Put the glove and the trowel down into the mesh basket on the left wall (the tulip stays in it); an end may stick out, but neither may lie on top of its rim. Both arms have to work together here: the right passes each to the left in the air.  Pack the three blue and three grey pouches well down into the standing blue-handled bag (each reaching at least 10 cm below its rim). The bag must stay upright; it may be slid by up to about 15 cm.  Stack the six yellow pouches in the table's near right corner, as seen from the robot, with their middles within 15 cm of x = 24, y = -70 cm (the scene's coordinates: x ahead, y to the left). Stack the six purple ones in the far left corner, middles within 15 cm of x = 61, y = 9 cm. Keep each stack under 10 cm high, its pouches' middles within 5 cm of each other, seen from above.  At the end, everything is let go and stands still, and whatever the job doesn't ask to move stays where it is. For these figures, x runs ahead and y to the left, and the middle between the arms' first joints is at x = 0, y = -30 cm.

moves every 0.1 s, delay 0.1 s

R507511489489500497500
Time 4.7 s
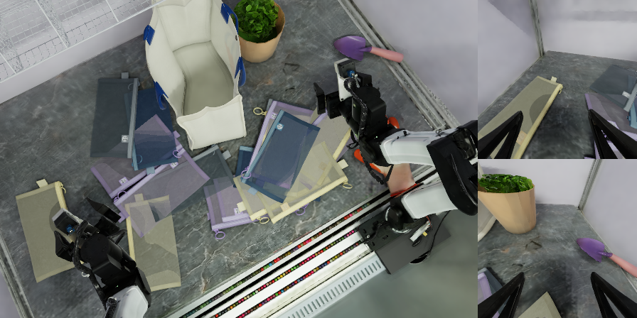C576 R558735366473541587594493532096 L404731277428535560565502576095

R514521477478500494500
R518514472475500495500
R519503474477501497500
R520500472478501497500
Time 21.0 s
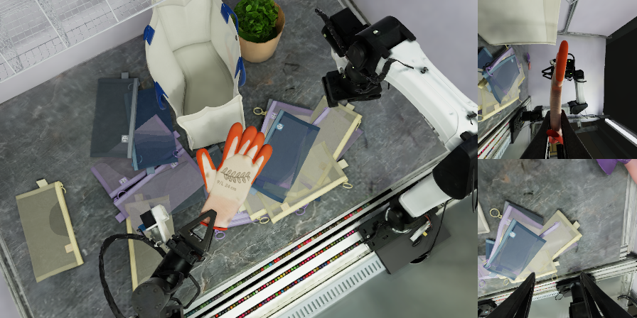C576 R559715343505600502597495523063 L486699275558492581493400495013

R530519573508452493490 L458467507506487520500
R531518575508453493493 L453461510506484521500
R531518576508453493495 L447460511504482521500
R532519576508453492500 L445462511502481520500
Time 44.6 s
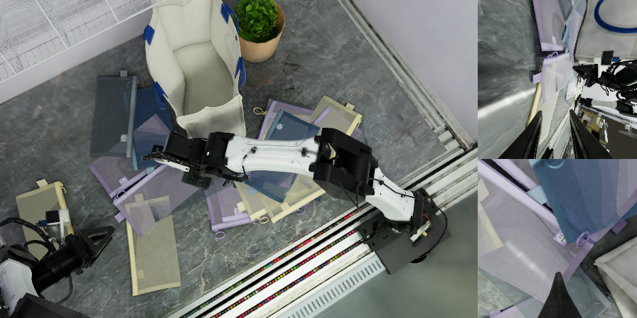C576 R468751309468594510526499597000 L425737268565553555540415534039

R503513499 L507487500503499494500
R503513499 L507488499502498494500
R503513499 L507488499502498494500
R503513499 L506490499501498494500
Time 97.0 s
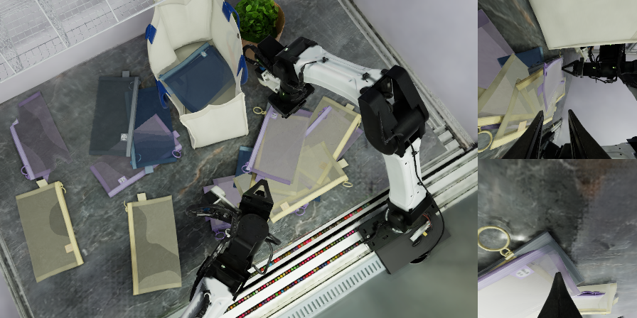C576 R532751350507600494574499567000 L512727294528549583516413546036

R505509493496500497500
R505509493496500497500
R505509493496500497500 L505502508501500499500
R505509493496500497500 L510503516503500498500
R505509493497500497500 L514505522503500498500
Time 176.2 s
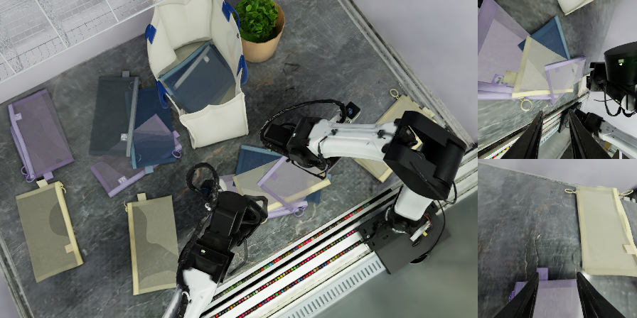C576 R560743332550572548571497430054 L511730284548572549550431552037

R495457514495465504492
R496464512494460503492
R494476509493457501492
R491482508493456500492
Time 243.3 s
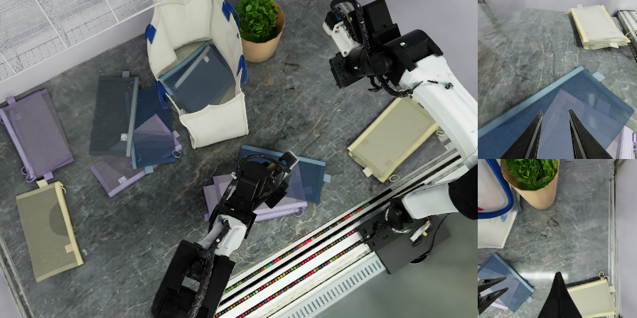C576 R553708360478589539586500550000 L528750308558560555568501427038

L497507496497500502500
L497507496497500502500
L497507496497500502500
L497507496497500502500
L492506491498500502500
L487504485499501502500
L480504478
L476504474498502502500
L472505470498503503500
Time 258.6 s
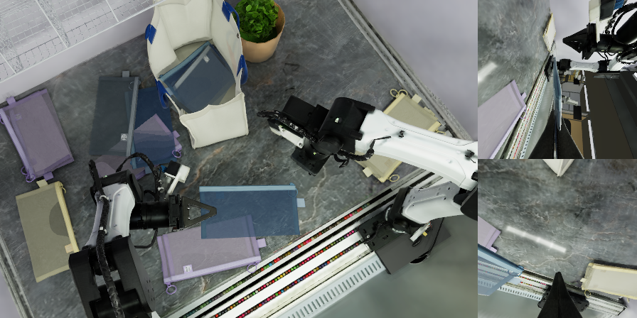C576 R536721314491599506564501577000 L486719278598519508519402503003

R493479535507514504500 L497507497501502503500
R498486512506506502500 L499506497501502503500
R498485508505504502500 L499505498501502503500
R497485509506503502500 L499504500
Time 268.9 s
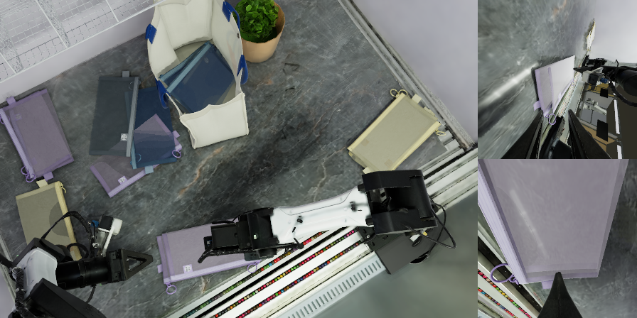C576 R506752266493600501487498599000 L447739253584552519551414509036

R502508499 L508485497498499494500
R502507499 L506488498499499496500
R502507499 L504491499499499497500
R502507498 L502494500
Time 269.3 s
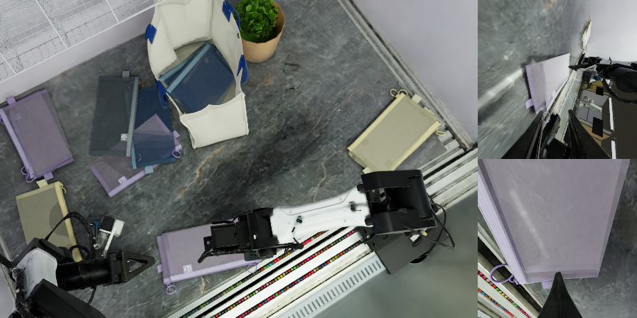C576 R506753266493600501487498599000 L449736252586548518547412510036

R502506498 L501498501
R502506499
R502506499
R502506499
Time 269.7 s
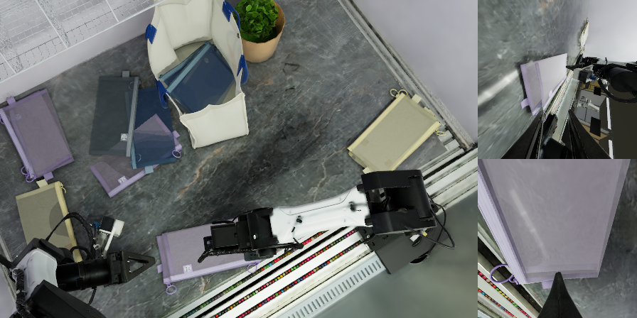C576 R506753266493600501487498599000 L449735252586547518546412511036

R502506499
R502506499
R502506499
R502506499
R502506499
R502506499
R502506498 L507513507502499502500
R502506499 L515525514503499503500
R502506499 L514529511502500503500
R502506499 L507528507502501503500
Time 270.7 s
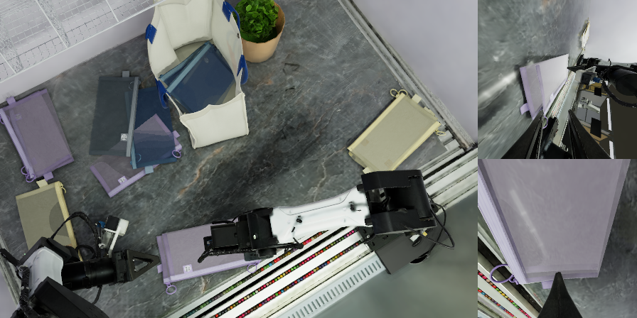C576 R506753266493600501487498599000 L453738253586547518546412511036

R502506499 L499527505
R502506499 L498528502
R502506499 L501527500499499498500
R502506499 L502525499498499497500
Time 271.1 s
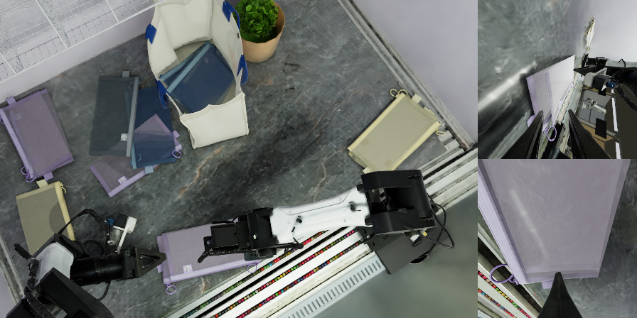C576 R506753266493600501487498599000 L454745254585549518548413509036

R502506499 L502519499498499497500
R502506499 L502513499
R502506499 L505510502500499499500
R502506499 L509510504500498500500
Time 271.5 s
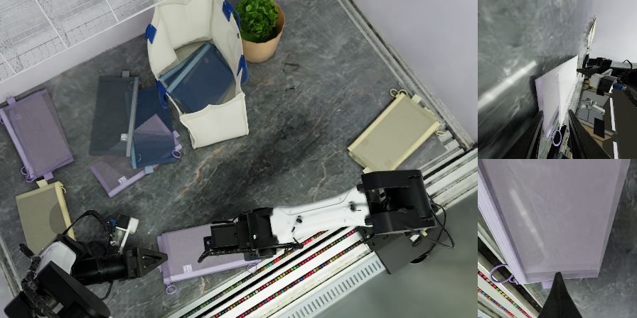C576 R506753266493600500487499599000 L454748254586548518547412510036

R502506499 L513510505
R502506499 L514510505
R502506499 L513508504501501502500
R503506499 L512508504501501503500
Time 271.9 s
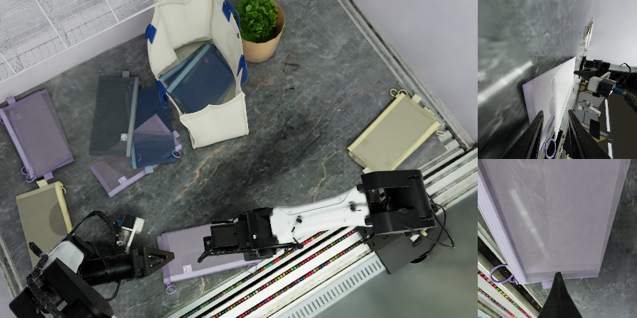C576 R506753266493600500487499599000 L459748255587545519543411513036

R502506499 L511501502
R503507500 L509493501500501502500
R503506500 L507487501501501502500
R503506500 L507482502503501500500
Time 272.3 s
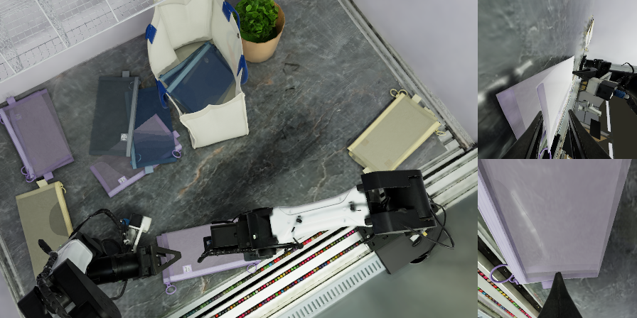C576 R506753266493600500487499599000 L462747255587546518544411512036

R503506500 L509482501503501492495
R503506500 L511483500504500485495
R503506500 L508490500503500482492
R503506500 L505497501502500481492
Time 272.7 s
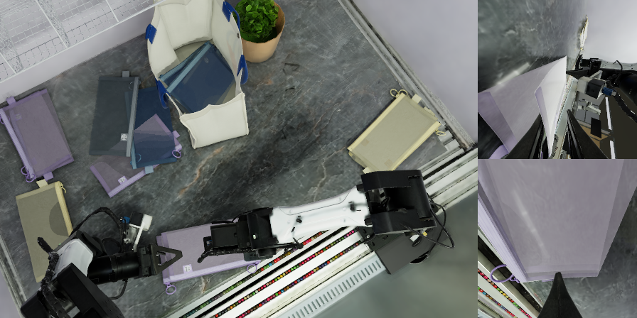C576 R506753266493600500487499599000 L464742256589541519540409508030

R503506500 L503499502502500487492
R503506500 L501498501502500492492
R503506500 L500496501502500496492
R503506500 L499497500501499497492
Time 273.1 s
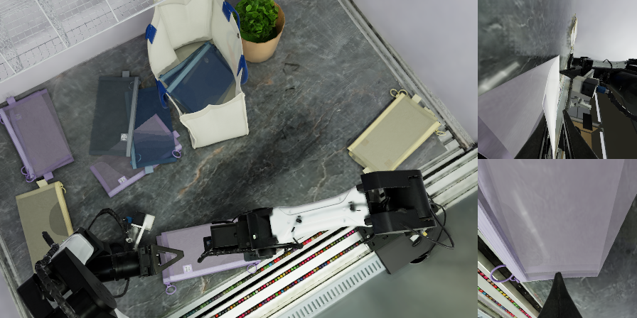C576 R506753266493600500487499599000 L465742256593531518530405507019

R503506500 L499498500500499497493
R503506500 L500498500500499497494
R503506500 L500499500499499497495
R503506500 L500499500499499497495
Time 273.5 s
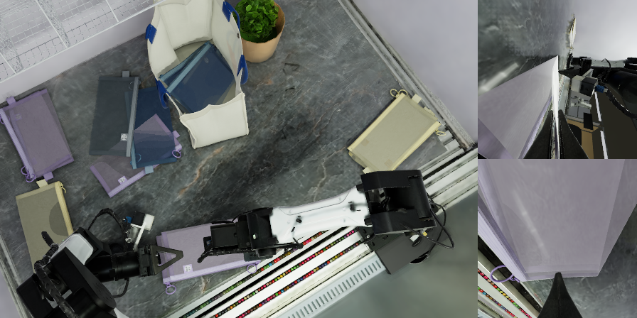C576 R506753265493600500487499599000 L465742256594530519529405505007

R503506500 L500499500499499498495
R503506500
R503506500
R503506500
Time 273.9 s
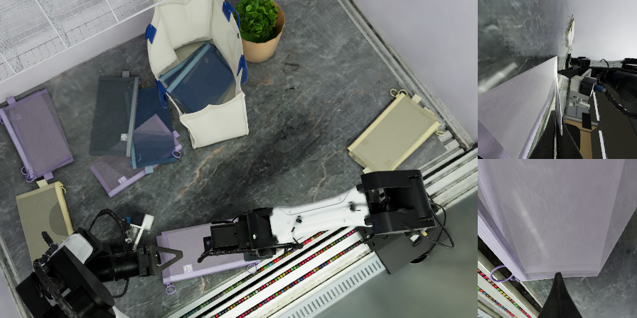C576 R506753265493600500487499599000 L465742256594528519528404506003

R503506500
R505501501501500495500 L500497502499499499506
R508497501501500493500 L500494503499498498500
R511479501502500492500 L502483506501491495500
R514461502501499492500 L504472508502485492500
R514445503501499495500 L506463509503480491500
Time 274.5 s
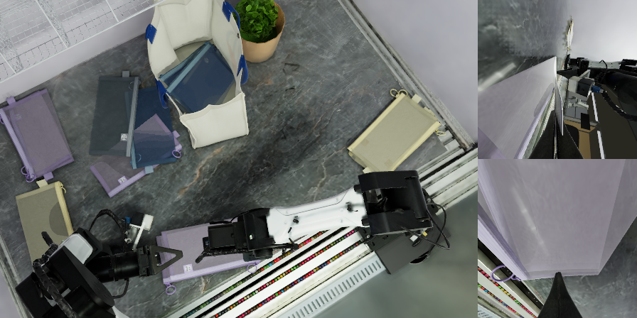C576 R507751266497600500487499599000 L465741256594526522525403507003

R512435503 L507457509504479491500
R525432508 L508458507504481492500
R536432513500499502500 L509462504503483492500
R543434517500499505500 L506475502501489494500
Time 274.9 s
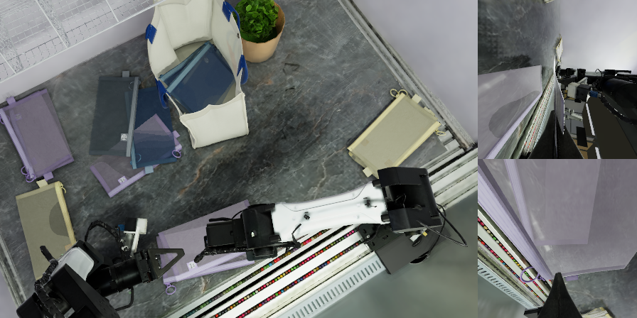C576 R510738266501600500486500599000 L468730257590518539517402507003

R545438519500500507500 L503486501501494498500
R533456515501501505500 L501495501
R521472509 L502498499
R511486505 L503499498
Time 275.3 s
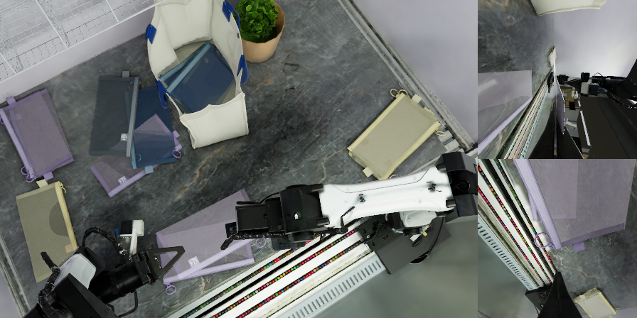C576 R520723270494600499486500599000 L468726258587513547511401508003

R508491504 L503500497
R507491504 L502501497501502502500
R506490504 L502502498
R505491504 L501503498
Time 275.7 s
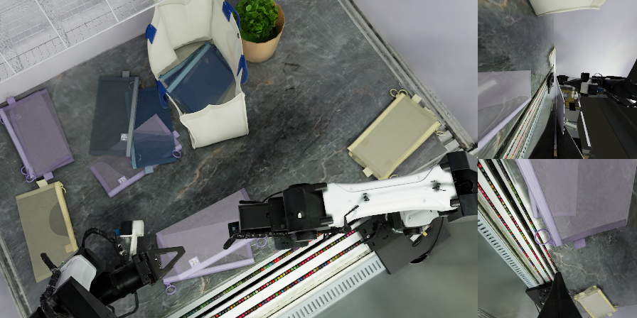C576 R521722270496600499486500599000 L469725258587514547511401508003

R503491503 L501503498
R501492503 L501503498
R500495502 L501502499
R499498502 L501502499
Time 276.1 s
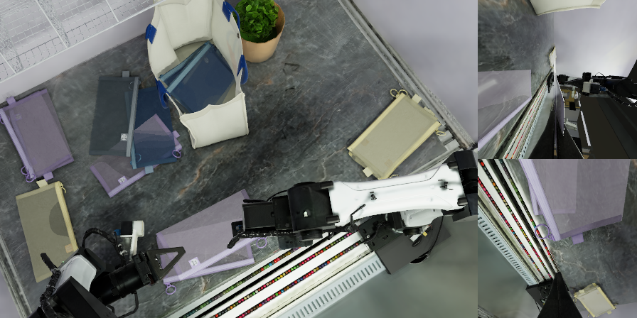C576 R523720271495600499486500599000 L469725258587514546511401508003

R498499501
R498499500
R498499500
R498499500
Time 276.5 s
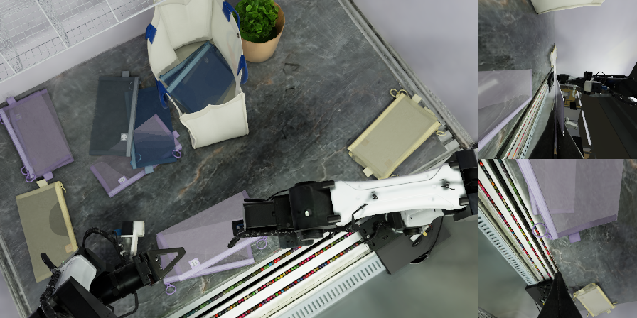C576 R523720271495600500486499599000 L469725258588514546512401508003

R498499499
R498500499
R498499500
R498499500
R498500499
hold
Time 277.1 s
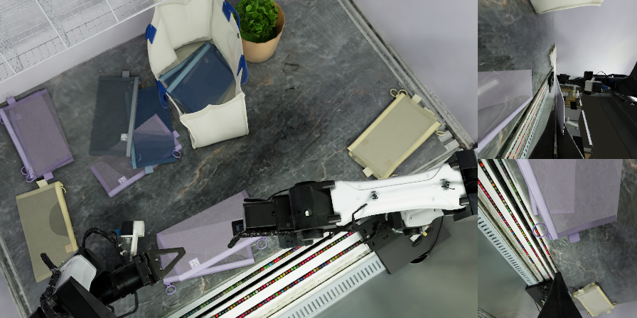C576 R522720271495600500486499599000 L469725258588514546513401507003

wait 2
L480495515499490504500
L460491529498481508500
L444483537498474510500
L436476541499472510500
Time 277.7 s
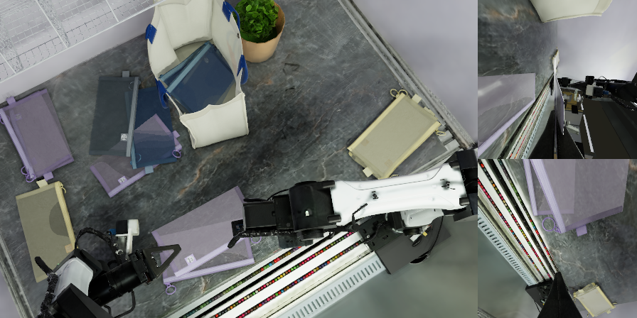C576 R522720271494600500486499599000 L464725261583520552517402511003

L438477537498473505500
L442480534498476502500
L444482532499477501500
L445480531501479502500
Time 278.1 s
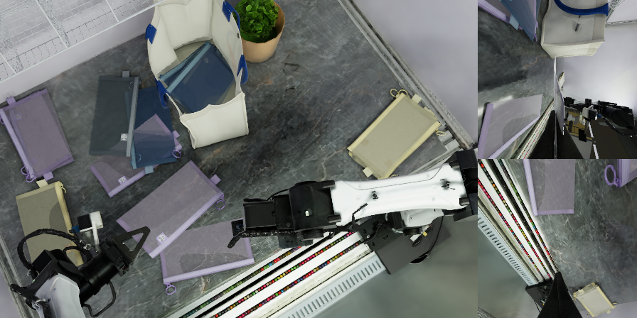C576 R522720271494600500486499599000 L448722269566530569522404520003

L445478530503480503500
L446478528503481504500
L446479527504482506500
L446478527504482507500
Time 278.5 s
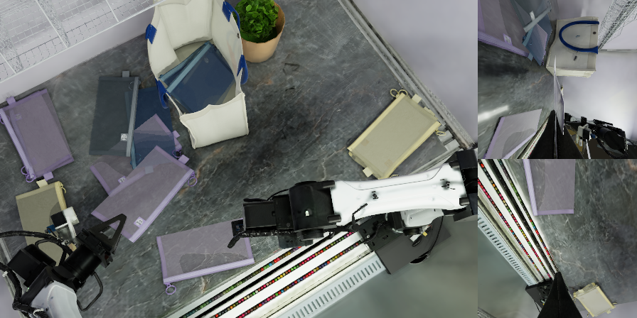C576 R522720271494600500486499599000 L435720276552532579517405527003

L446477526505482508500
L446476526506481508500
L446476526507481508500
L447477526507480507500
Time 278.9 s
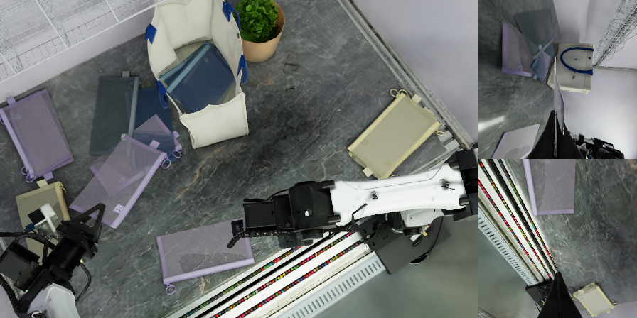C576 R522720271495600500486499599000 L423719282539534586514406531003

L448480525508479506500
L448484525508478506500
L449486526509477505500
L449484528510476506500
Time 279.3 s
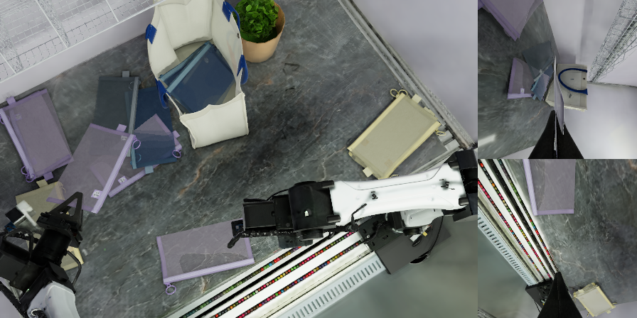C576 R522720271495600500486499599000 L410718288521533592510406531003

L447482530512475506500
L448480532513474507500
L446480534516472507500
L443477535518470507500
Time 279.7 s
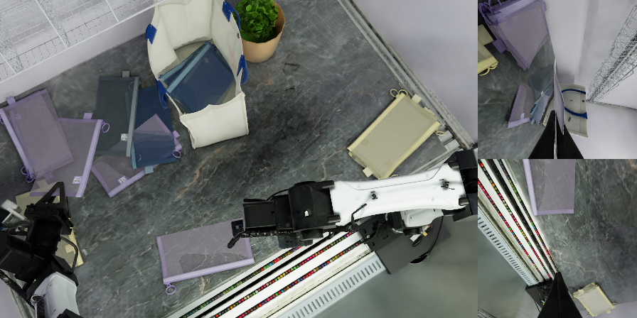C576 R522720271495600500486499599000 L398722295500531595502405531003

L440475537522469508500
L438471537524468509500
L444476537524470509500
L450483534523472508500
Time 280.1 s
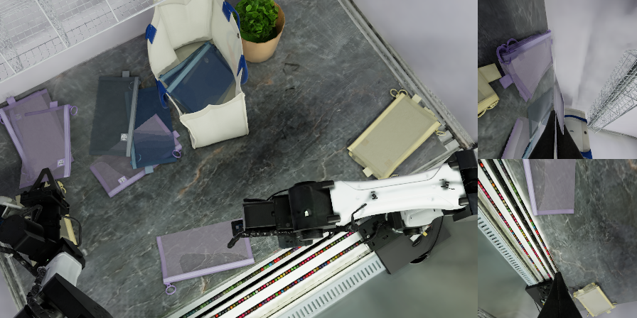C576 R522720271495600500486499599000 L385730305475526593494403525003

L464494529515479505500
L474503523507486503500
L482498516504492503500
L485495514502496504500
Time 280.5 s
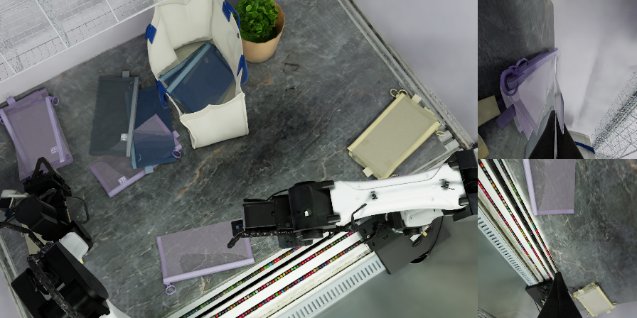C576 R522720271495600500486499599000 L377739313460524589489403521003

L489498510503497503500
L492502507504498504500
L495504505504498503518
L496504503503498502518
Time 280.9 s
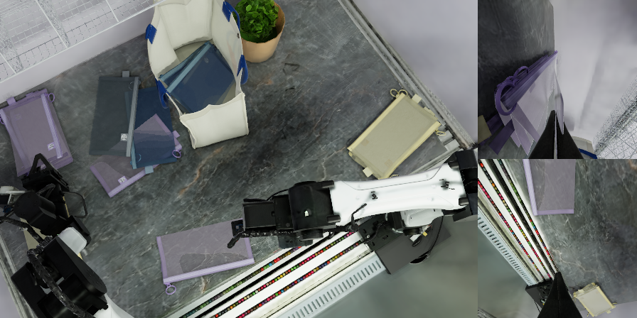C576 R522720271495600500486499599000 L375741315459524588490403521006

L496496504504498503511
L495485505506498505500
L497496502496498499500
L500510498486498493500
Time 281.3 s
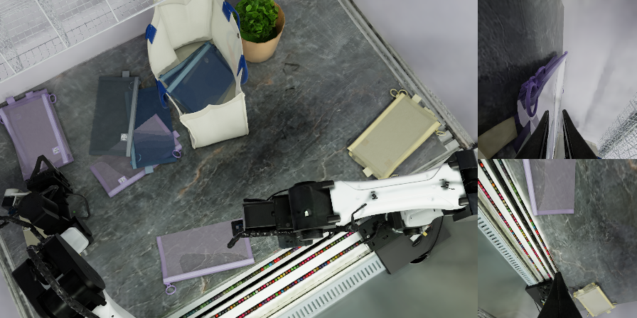C576 R522720271495600500486499599000 L376746315459527587488404524020

L501512496480498490500
L503511494478498489500
L499498498483498492500
L496488502487498495500
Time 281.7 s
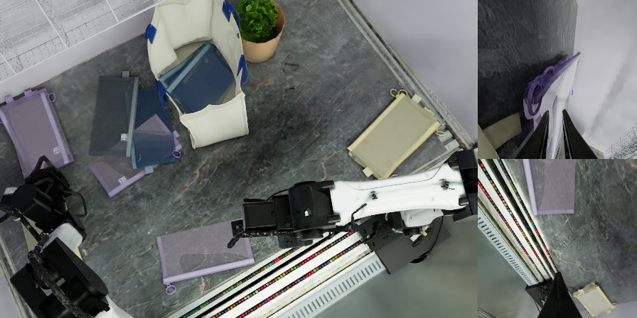C576 R522720271495600500486499599000 L376748315462543582480410538020

L496487502492499498500
L497488502496499500500
L497488501
L496487502500498502500
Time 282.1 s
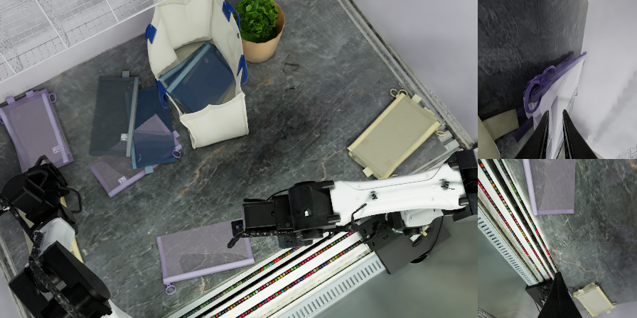C576 R522720271495600500486499599000 L376748315465552578476415546020

L496487502501498503500
L496487502501498503500
L496488502501498503500
L496488502502498503500
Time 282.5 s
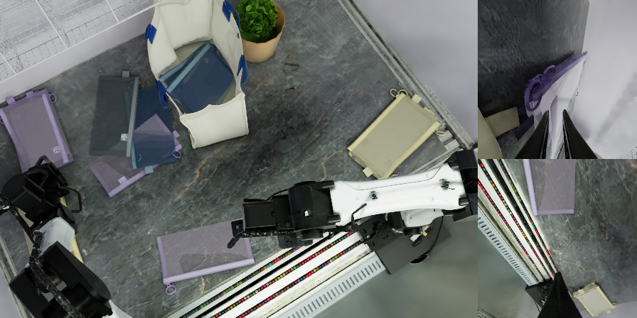C576 R522720271495600500486499599000 L376748314465554577475416548020

L496488503503499503500
L496489503503499502500
L496489503503500502500
L497489504503500502500
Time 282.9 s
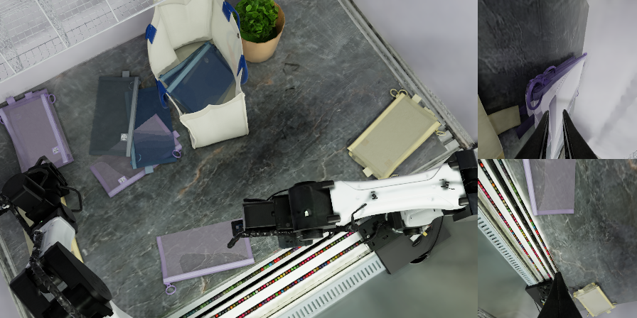C576 R522720271495600500486499599000 L376747314463554576475416548020

L497490504503500502500
L497490504503500502500
L497492504503500502500
L498493503503500501500
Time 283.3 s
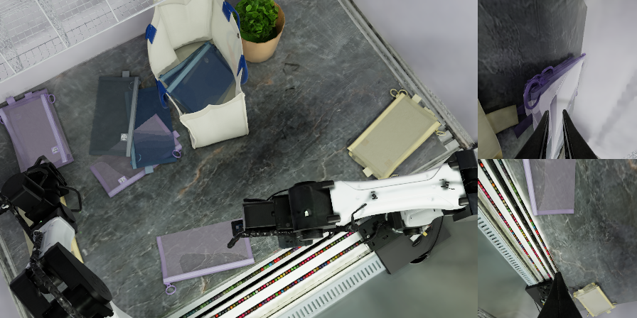C576 R522720271495600500486499599000 L375747314463554576476416548020

L498494503
L499496502
L499497502
hold
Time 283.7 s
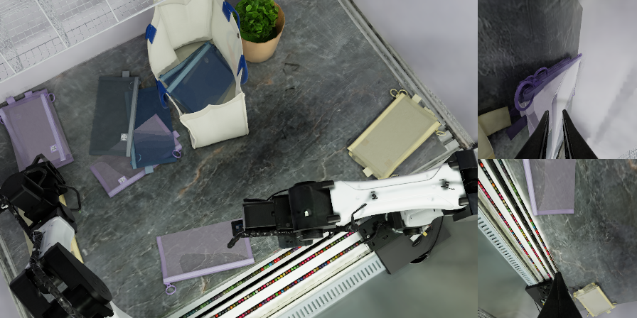C576 R522720271495600500486499599000 L375745315462552577477414546020

hold
hold
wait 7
L508501486499501500500
L515501473
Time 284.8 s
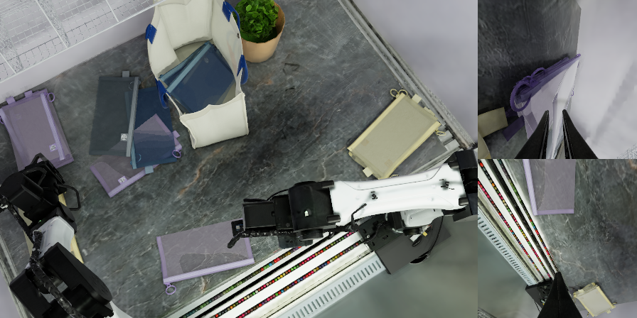C576 R522720271495600500486499599000 L375745315462551577477414545020

L523492467497504498500
L524483467496506498500
L525478471495514498506
L533484470493522496506
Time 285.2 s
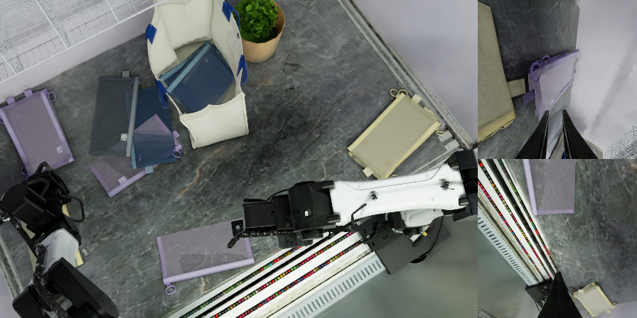C576 R522720271495600500486499599000 L381738308465551578477414546021

L541500466491529494505
L548514461490534492500
L554523457490536491500
L558522456491536491500
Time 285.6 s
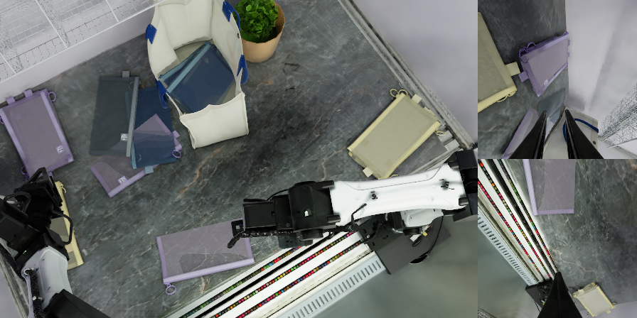C576 R522720271495600500486499599000 L387729300483553583489415552027

L561520456493536491500
L562517456494536491500
L563516457496536492506
L562513457497536492506
